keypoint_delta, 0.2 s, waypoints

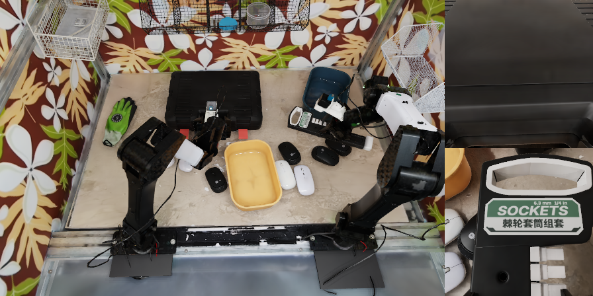R 311 734 517, -58 77 25, 41 2 91, 56. L -53 806 616, 4 36 93, 100 1 -4, 81. Camera 869, -2 86 52, 100 2 0

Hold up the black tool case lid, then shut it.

R500500500507500516492500484 L509497496523504492495501504
